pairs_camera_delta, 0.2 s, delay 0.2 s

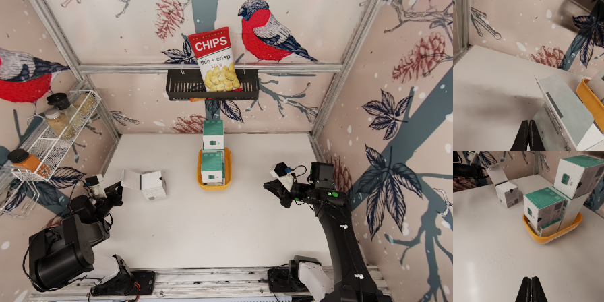R 143 123 720, -79 -6 61, 49 -67 56, 0. L -437 137 849, 18 -61 77, 93 -15 -34, 0. Camera 874, 0 -64 -76

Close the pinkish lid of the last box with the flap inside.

R: position x=+0 y=+0 z=+0 rotation rx=+0.1 ry=-0.1 rz=+0.0 | L: position x=+3 y=-1 z=+1 rotation rx=-2.8 ry=-2.1 rz=+0.0
